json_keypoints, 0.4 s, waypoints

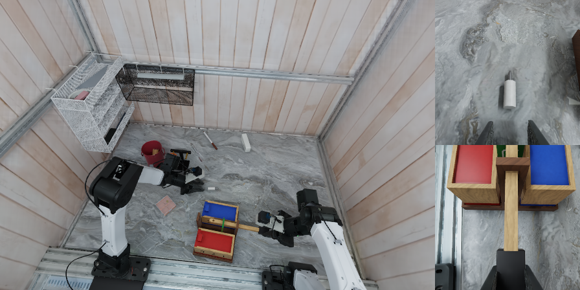R 140 -204 131, 6 61 -79, 100 -10 0, 23. L 347 59 29, 9 -84 -53, -99 -13 5, 33. Camera -106 -41 880, 64 4 -77, 9 -100 2
{"right": {"points": [132.0, -278.0, 225.6, 118.0, -202.1, 131.3, 161.3, -206.4, 131.4]}, "left": {"points": [336.0, 160.5, 92.9, 320.5, 55.9, 30.4, 372.6, 62.8, 28.0]}}

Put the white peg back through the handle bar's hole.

{"right": {"points": [136.8, -242.2, 229.7, 129.3, -167.6, 134.6, 161.5, -171.3, 134.7]}, "left": {"points": [337.9, 158.3, 100.0, 321.7, 50.9, 42.8, 373.4, 55.5, 42.9]}}
